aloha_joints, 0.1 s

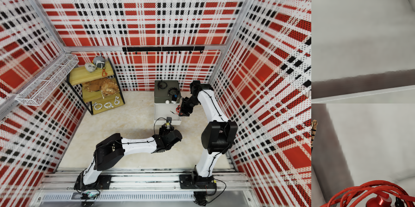R joints 0 108 105 -79 -21 -69, 385 -245 186, 13 36 -93, 94 -34 0, 67. L joints -69 127 87 -2 -52 -34, 319 -150 104, 90 -14 -41, -16 -99 -2, 28. Camera -51 -69 794, 64 0 -77, -1 -100 -1
[-1.198, 2.209, 1.520, -0.034, -0.907, -0.597, 0.33, 0.006, 1.890, 1.839, -1.381, -0.370, -1.211, 0.78]

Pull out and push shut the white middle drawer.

[-1.203, 2.196, 1.521, -0.087, -0.899, -0.623, 0.00, 0.108, 2.012, 1.987, -1.405, -0.330, -1.148, 0.31]
